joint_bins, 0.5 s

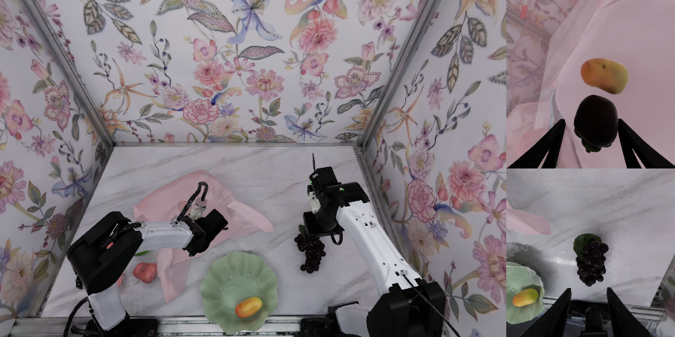R joints 12 75 67 -73 1 3, 237 -255 160, 16 2 -99, 15 -99 1, 48. L joints -44 106 53 -27 -53 -26, 323 180 42, 63 51 -59, 3 -77 -64, 70. Camera -127 -62 884, 64 -1 -77, 0 -100 1

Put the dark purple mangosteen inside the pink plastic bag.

145 80 79 138 139 172 255 111 123 140 90 161 128 191
